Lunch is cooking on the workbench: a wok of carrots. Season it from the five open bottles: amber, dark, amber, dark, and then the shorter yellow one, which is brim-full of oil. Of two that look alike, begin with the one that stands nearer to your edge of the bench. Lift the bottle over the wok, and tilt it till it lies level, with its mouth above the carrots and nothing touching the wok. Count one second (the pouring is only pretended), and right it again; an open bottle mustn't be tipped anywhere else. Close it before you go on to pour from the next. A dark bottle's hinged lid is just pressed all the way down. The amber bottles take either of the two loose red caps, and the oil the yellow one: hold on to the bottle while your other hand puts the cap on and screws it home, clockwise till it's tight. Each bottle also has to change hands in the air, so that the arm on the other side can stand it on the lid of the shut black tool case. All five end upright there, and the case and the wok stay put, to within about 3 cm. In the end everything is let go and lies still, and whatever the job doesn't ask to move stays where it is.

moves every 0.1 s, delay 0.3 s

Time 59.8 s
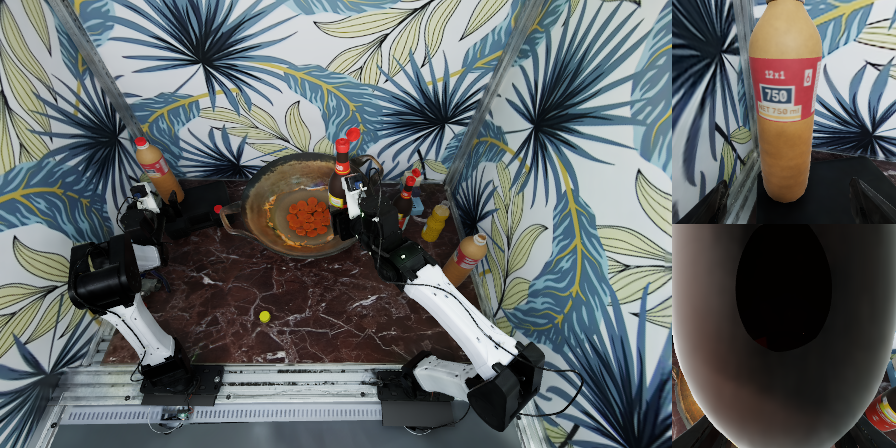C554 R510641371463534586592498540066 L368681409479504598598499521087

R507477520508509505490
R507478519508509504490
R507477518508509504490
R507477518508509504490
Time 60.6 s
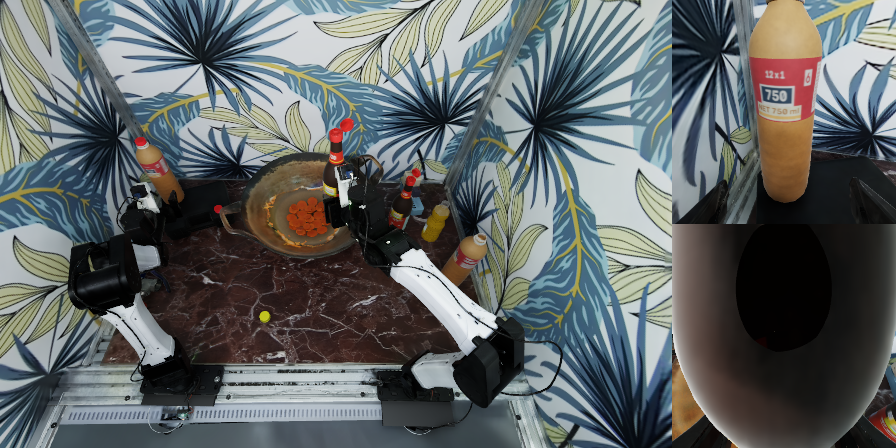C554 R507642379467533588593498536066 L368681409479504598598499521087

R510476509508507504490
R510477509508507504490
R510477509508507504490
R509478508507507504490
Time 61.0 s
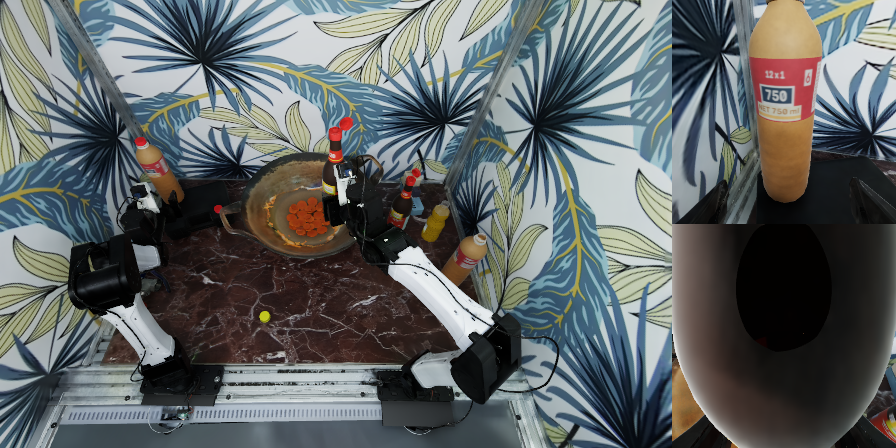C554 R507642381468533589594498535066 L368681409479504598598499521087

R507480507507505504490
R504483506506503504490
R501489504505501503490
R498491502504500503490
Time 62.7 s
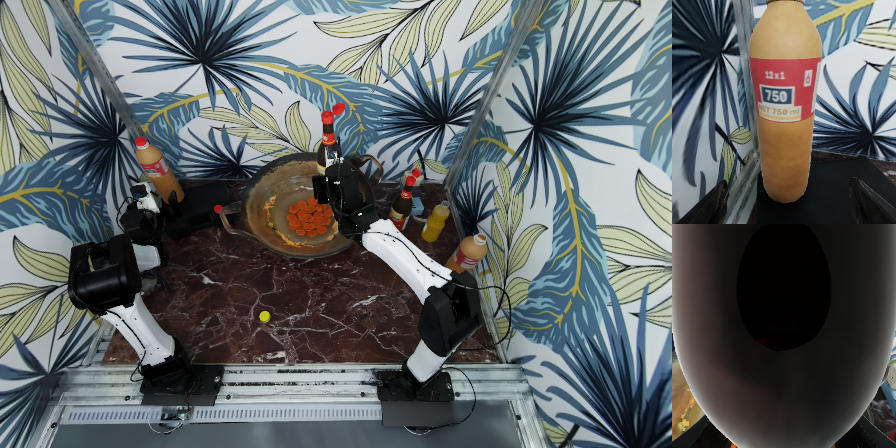C554 R502645402483531593598496519066 L368681409479503598598499521087

R509494530506505488490
R519494519507503481490
R527490509507502476490
R530486506509501474490
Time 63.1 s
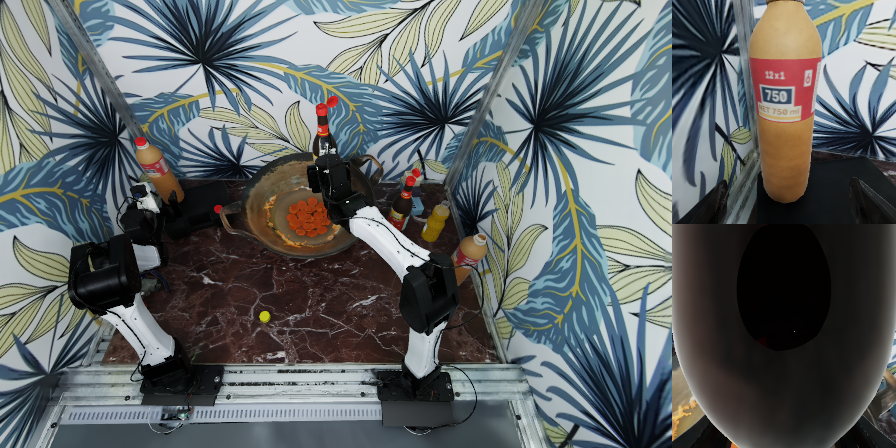C554 R500648413489530595599493514066 L368681409479503598598499521087

R531489504509501473490
R530492501508500472490
R530494497507500471490
R529489495508500472490
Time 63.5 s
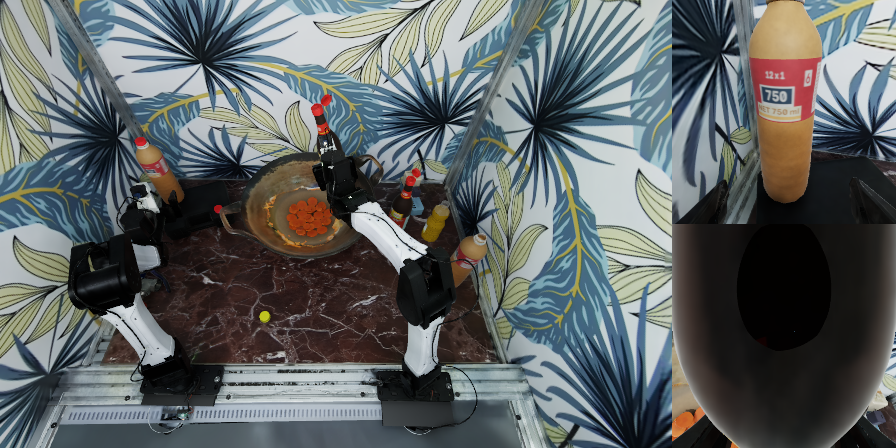C554 R506649418496529596595472513066 L368681409479503598598499521087

R529483494510499473490
R528476494511499473490
R528471493513499474490
R526468493514499474490
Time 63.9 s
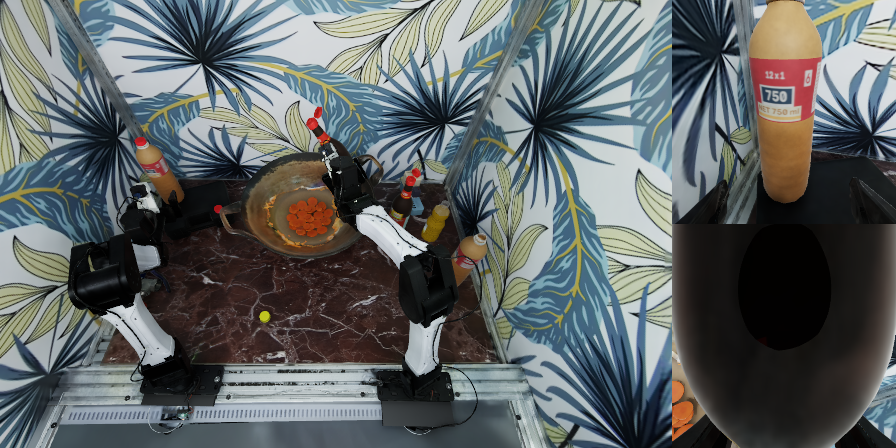C554 R514656420502530595582445515066 L368681409479503598598499521087

R525470492514500474490
R523472492513500474490
R521476492513500474490
R519478492512499474490
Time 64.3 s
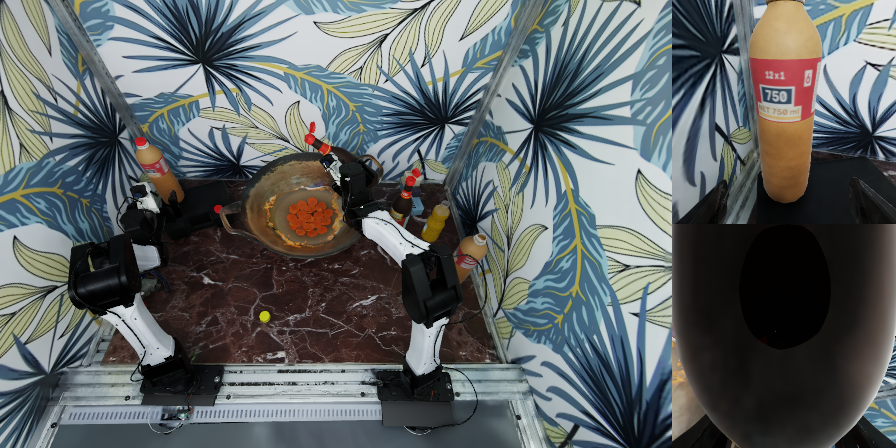C554 R521659421507526596563424516066 L368681409479503598598499521087

R514474492511499482490
R512474492511499483490
R509474492512499484490
R509477491511499485490
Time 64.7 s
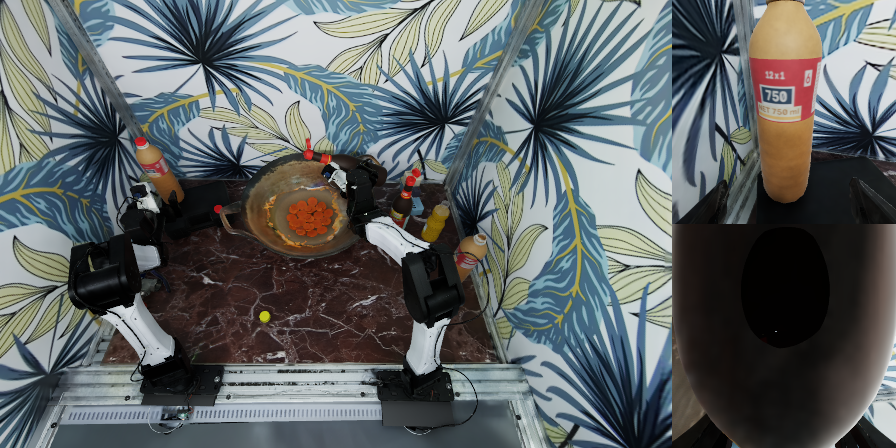C554 R526662421511520597541410514066 L368681409479503598598499521087

R508481491510500484490
R508484492509500484490
R508485493508500483490
R507487493507500480490
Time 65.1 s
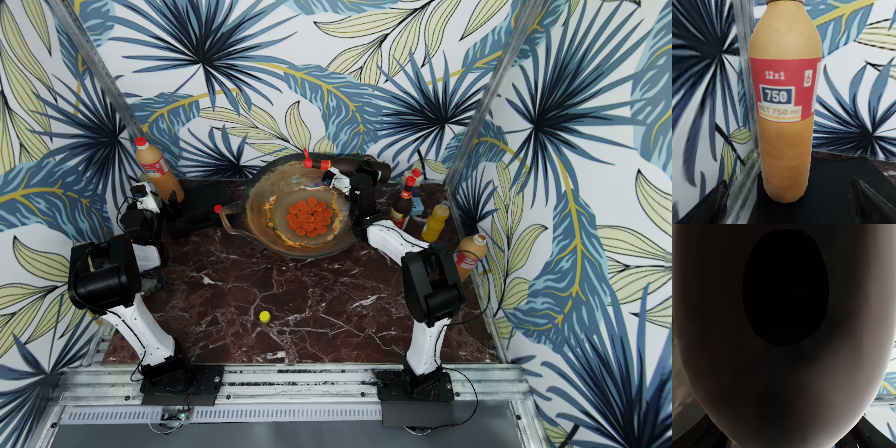C554 R528662421512514598524404511066 L368681409479503598598499521087

R506488494506499477490
R504490494506499483490
R503492494505499489490
R502492495505499495490
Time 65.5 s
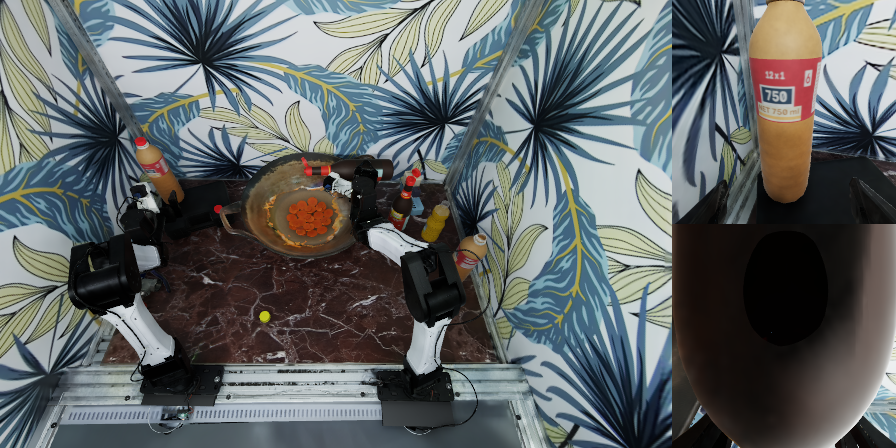C554 R530661420513509599506401508066 L368681409479503598598499521087

R501494495504499498490
R501495495504499499490
R501496495503499500490
R501495495503499501490
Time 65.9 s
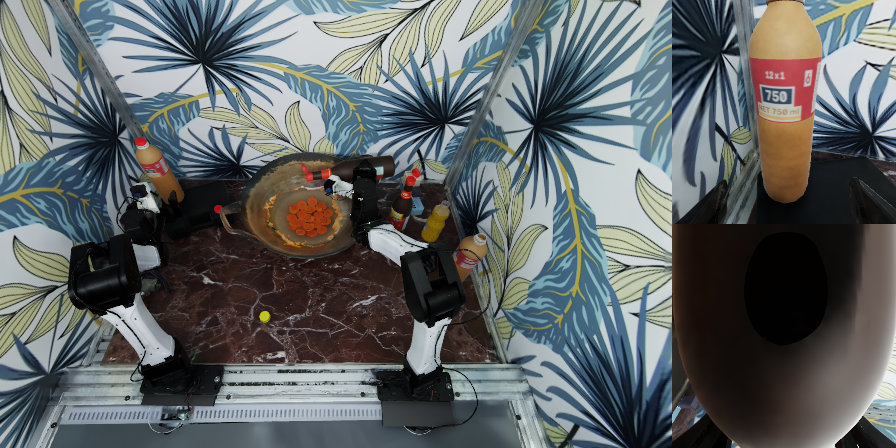C554 R530660420514506599494400507066 L368681409479503598598499521087

R501490497504499501490
R500486498505499502490
R500483498506499502490
R499483498506499503490
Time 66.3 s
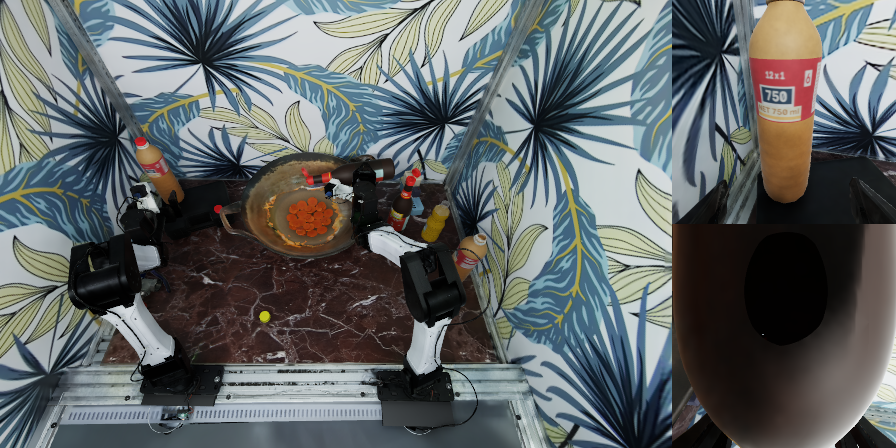C554 R531663420514507599492401508066 L368681409479503598598499521087

R499483498506499503490
R500483498506500503490
R500483498506500503490
R500484499506500502490
R499487499505500502490
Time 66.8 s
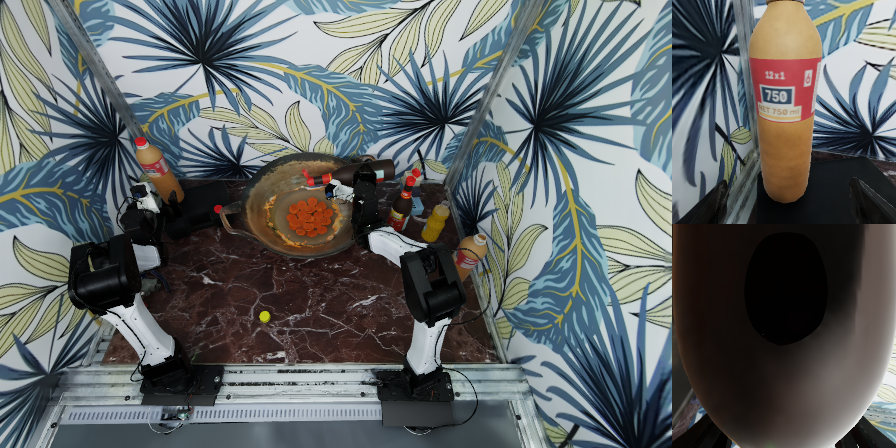C554 R531663419514507599491401509066 L368681409479503598598499521087

R499490500504500502490
R499492501504500502490
R500492501504500502490
R499495501502500510490
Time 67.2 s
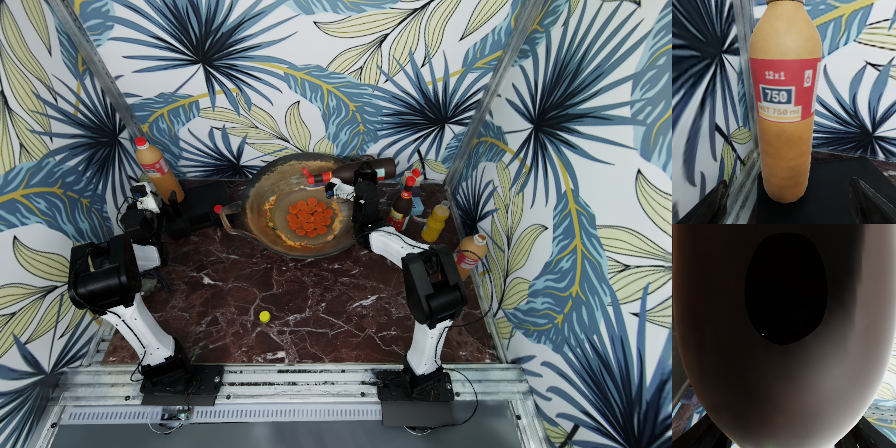C554 R531661419514506599492401507066 L368681409479503598598499521087

R499498501500500518490
R497495500499501524490
R495491500498501527490
R493483501499501529490
R491474502500501531490
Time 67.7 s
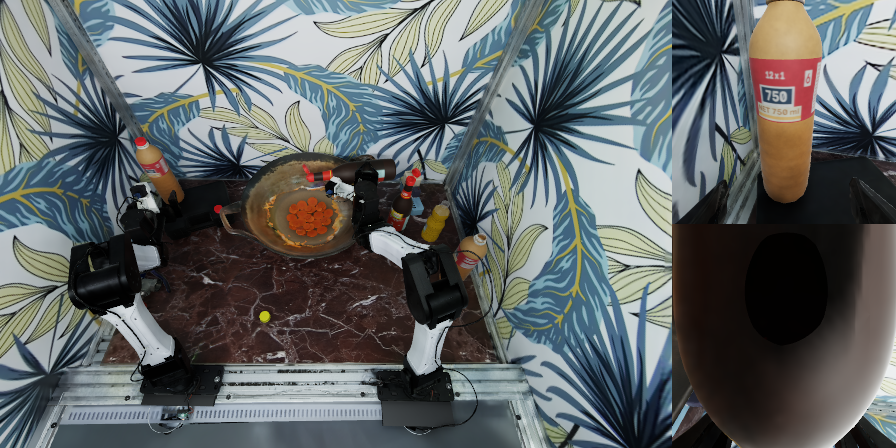C554 R531662419514508599500400508066 L367681409479503598598499521087

R487469501502501532490
R483468499502501533490
R480471499501501533490
R478475499500500532490
